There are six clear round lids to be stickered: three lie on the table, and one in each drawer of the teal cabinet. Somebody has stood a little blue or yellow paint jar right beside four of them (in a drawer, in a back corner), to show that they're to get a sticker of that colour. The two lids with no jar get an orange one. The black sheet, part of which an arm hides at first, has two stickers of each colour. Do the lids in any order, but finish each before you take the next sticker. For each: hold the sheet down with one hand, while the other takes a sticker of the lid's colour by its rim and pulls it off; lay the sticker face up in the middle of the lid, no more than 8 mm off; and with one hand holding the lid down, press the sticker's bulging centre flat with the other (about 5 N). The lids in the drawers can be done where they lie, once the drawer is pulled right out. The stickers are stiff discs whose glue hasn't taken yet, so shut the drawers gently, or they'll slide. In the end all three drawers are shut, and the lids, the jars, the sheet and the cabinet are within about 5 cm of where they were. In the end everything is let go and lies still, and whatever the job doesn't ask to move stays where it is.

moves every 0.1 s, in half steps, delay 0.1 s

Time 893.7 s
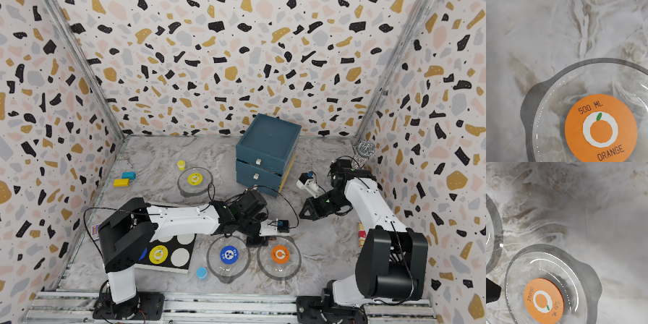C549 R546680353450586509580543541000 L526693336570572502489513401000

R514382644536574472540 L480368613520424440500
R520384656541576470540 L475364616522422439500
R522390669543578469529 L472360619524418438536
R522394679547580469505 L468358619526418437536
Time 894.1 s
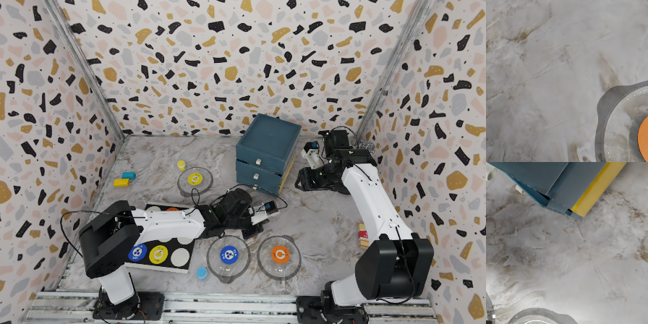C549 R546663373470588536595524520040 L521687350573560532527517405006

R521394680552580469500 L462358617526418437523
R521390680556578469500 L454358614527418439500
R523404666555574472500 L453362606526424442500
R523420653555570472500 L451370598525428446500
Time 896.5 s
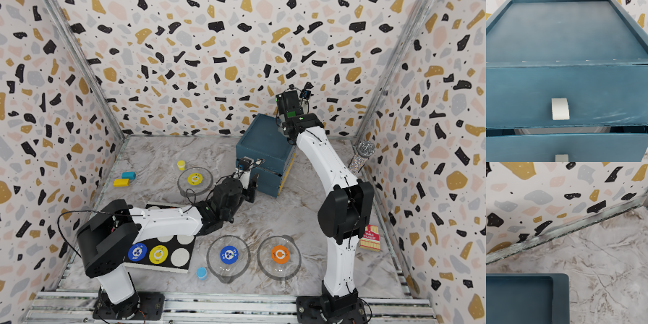C549 R549645423536559572590498456043 L508662381543521588590503456036

L500508500
R499504498 L502508499
L501508497
L501506497
L501506497
L500506500
L500506500
L499506498
L500506500
R499512498 L503508505
R497520499 L503508512
R498530501500502500500 L509512524499500503500
R495526504 L515516537498500505500
R496516506510502502500 L524520546
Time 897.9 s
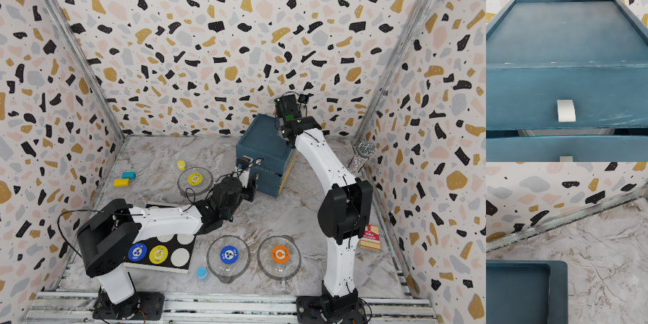C549 R549652422537562570590494457043 L508662383542521589590503457036

R498508505512502503500 L527526549496500506500
R500498504512502503500 L526526545496502506500
R504492503511502504500 L527524543499502507500
R503494501508502503500 L524520537498502505500
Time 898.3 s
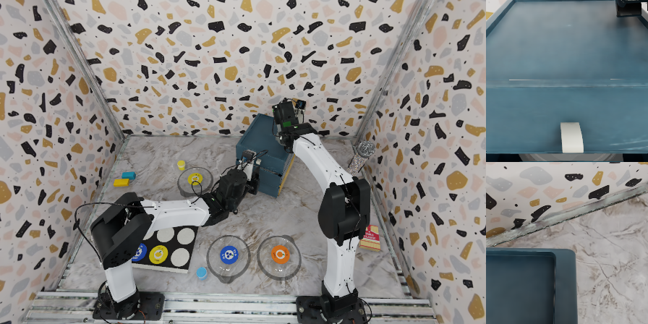C549 R548656423537560571590496457043 L511664391540522589591503458036

R504498498505502502500 L522516534500504504500
R505504496 L518514525499504507500
R506508493 L516514519501504506500
R505512491498500501500 L515514513501504506500
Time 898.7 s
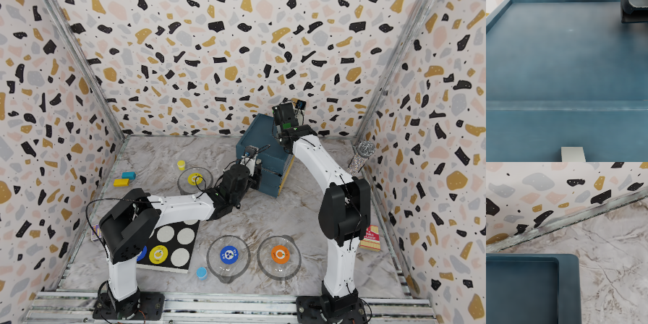C549 R548656424537558573590497456043 L512664394540522589591502458036

R505516491494500501500 L513516509501504506500
R505514491494500501500 L512516507500502504500
R504514489494500501500 L511512508
R504514489494500501470 L511512508
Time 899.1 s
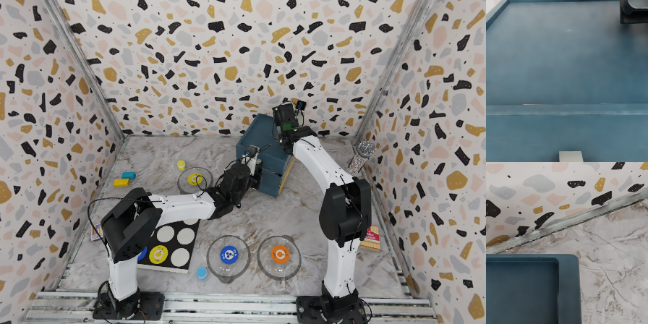C549 R548656424537557573590498456043 L513664395541523589591503458036

R505514491494500501470 L510512506
R506514490493500499484 L507514506
R503514492494500501500 L504508503
R500514491494498501500
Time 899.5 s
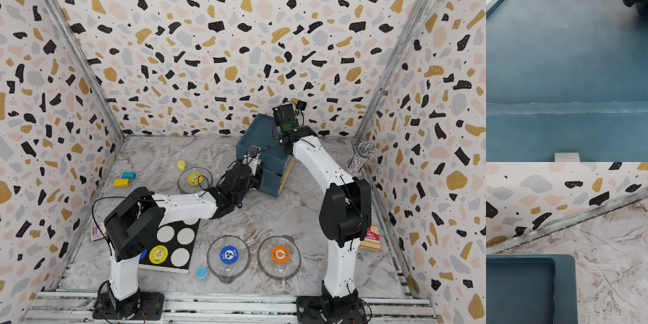C549 R548656423538557573590497456015 L514666396541523588590504457036

R500514491494498501500 L503496501
R500514491494498501486 L501496502500500500464
R501514493494500501486 L500500500500500500464
R501512493494500501487 L498502501500500500486
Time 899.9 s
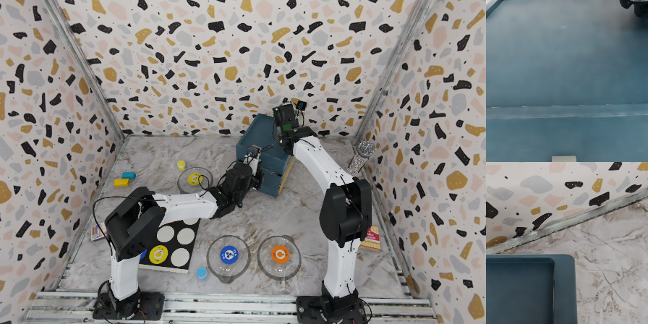C549 R548656423538557573590498456014 L514666396541523588590504457014

R501512493494500501487 L500502500500500500487
R501512493494500501487 L500502500500500500487
R499510494
R499510494
R499510494
R501510493
R499510494
R501510493
R499510494
R499510494
R506504504500502500490 L495502489
R515496513506506499490 L491502480
R519490517511508499490 L480502457
R522484523513510500490 L469502435
R519486522511508499490 L457502412
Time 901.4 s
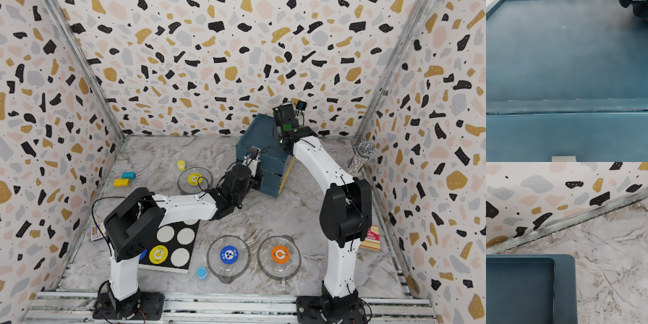C549 R548656423537557573590498456014 L513666394541522589590504457014

R515490517509506500490 L451502406
R508496512506504499490 L447502401
R503504505502502499490 L447500401
R500504504500500500490 L448500403
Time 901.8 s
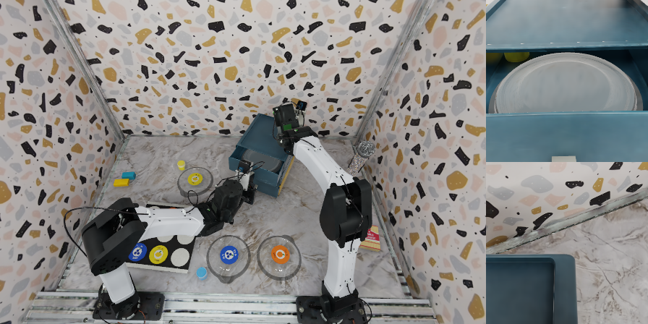C549 R548656423537557573590498456014 L507666380541522588590504457014

R500506504 L449500407
R500504504 L453498414
R500504504 L455498419
R500504504 L460496428
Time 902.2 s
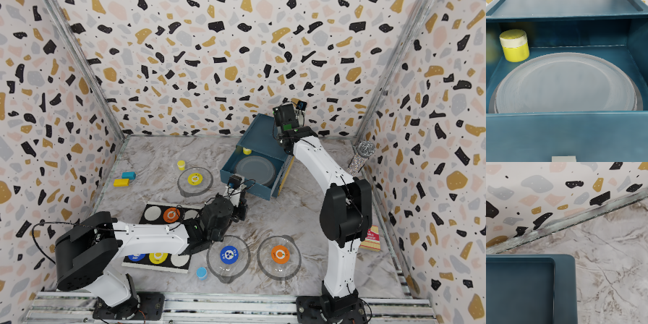C549 R548656423537557573590498456014 L500666365541522588590504457014

R502504504 L462496434
R502504504 L468496446
R502504504 L472496454
R502504504 L477494465
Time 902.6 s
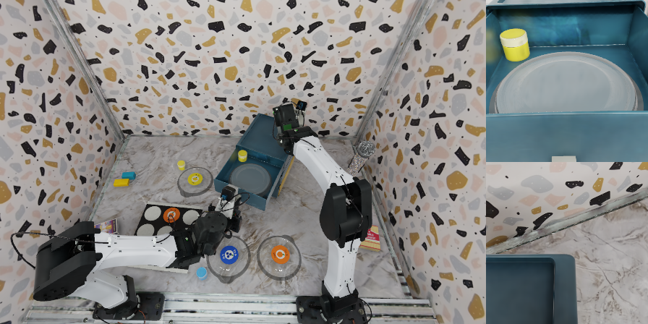C549 R548656423537557573590498456014 L496666358541522589590504457014

R502504504 L480494472
R500504504 L484494479
R500504504 L485494478
R500504504 L485496478
R500504504 L485496478
R503504505 L485496478
R502504504 L485494478
R502504504 L485494478
R500504504 L485496478
R500504504 L485494478
R503504505 L485496478
R501496502 L496504491499500503490
R502488499503500501490 L505514506
R501482497 L505512506500500504527
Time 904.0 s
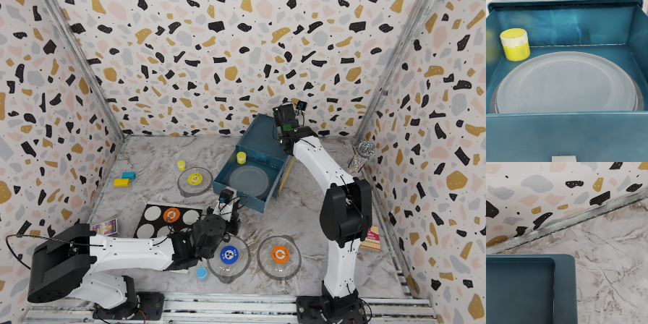C549 R548656423537557573590498456014 L496666356541522589590504457014

R500476496505500502490 L506512504500500504527
R500478496505500502531 L501504493497502504521
R500478496505500502531 L495486489501502497500
R500432500516496501524 L487484482498498496500
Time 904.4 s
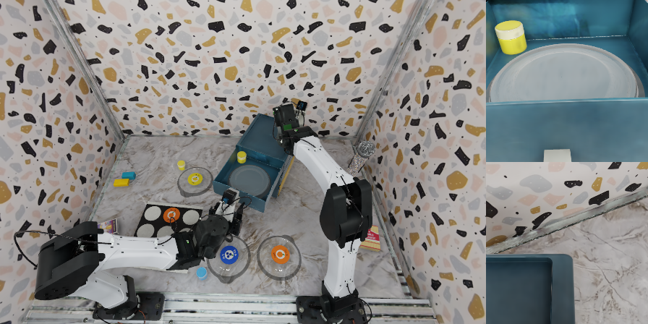C549 R549656423538558572589498455031 L497669357540524588590506457040

R494386511528492502500 L478484473495496494500
R474362497522478501500 L454494458488488493500
R458342482518466496500 L433504443481478491500
R424336447514456496500 L409520443472470493500
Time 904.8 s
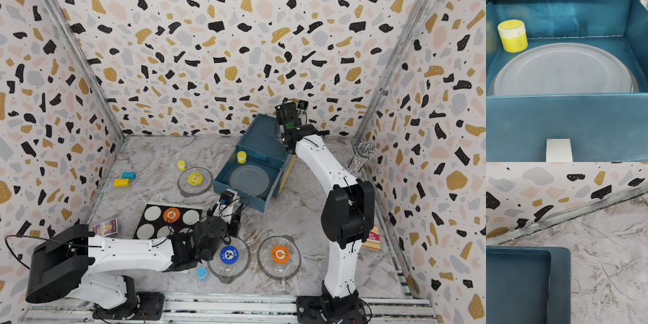C549 R547652421532561572592497462043 L494666352540526588591502458040

R396344416509450496500 L395534450467464496500
R374368391505446496500 L385544463465462496500
R368392383502446495500 L385548468464460499500
R369414380498448496500 L388544469466462498500
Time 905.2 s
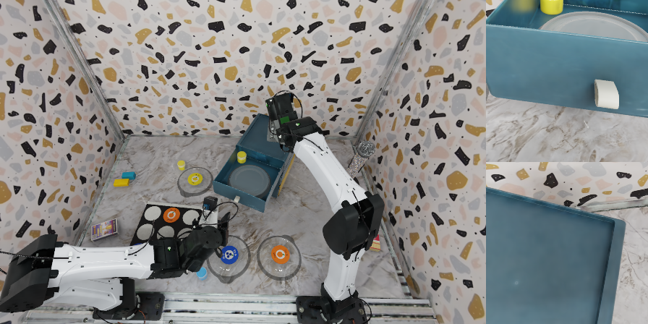C549 R530640407514565574599495486043 L484669346531537588595493470040

R372424383497452499500 L391538470468462497500
R369434387496452502500 L391528470470462497540
R368442389495452503500 L393524469470462497540
R364462394493452503460 L393526469469462495527
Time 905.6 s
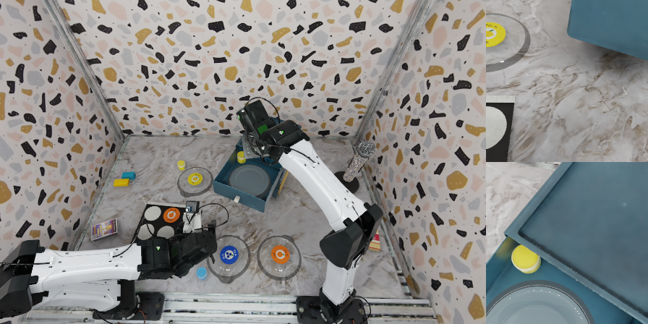C549 R504636383493575566598492519043 L469676342516553583599487489079

R357488402487452501460 L393530469467462496507
R350526411482452500479 L388532469465462496500
R347546419478452501500 L392532467465462496500
R352572435475452503500 L393534466466464498500
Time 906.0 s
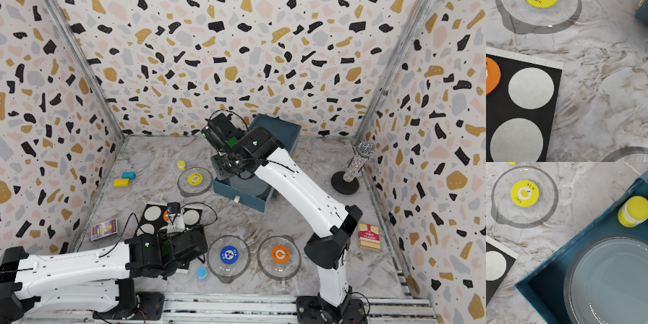C549 R484641367481583552590494543000 L457680339506564576599484506085

R354582447473452508500 L398536466464464499500
R362600465473454513500 L402540464465466501500
R363612476472454515500 L405544463464468504500
R371620483472454520500 L411552462463470506500
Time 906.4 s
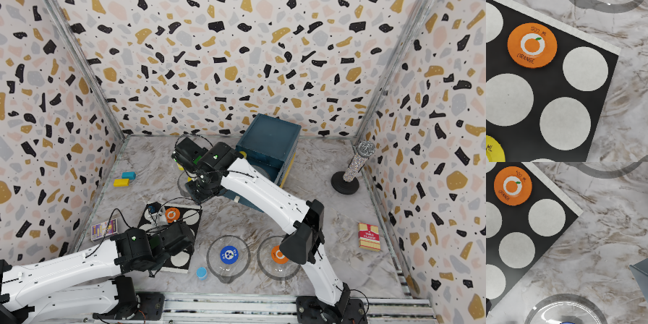C549 R466662355477594525579503561000 L444684338496576565595483526085

R374628486471456523500 L415558460462470509500
R388618488473460528500 L427562462463472511500
R402604489476466529500 L437562461464474513500
R417578493483472530500 L450556464468478513500
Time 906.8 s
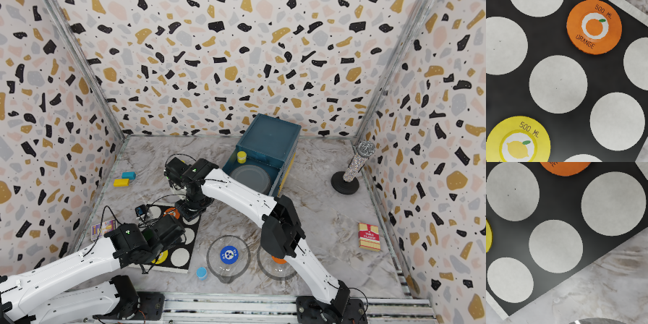C549 R454688349476597497568519571000 L434691335486585551589489543085

R423558496490476531500 L455552466473480513500
R435534504498482528500 L464538470480484509500
R443516511501486526500 L470526474486488507500
R451500518507488525500 L477514480492492506500
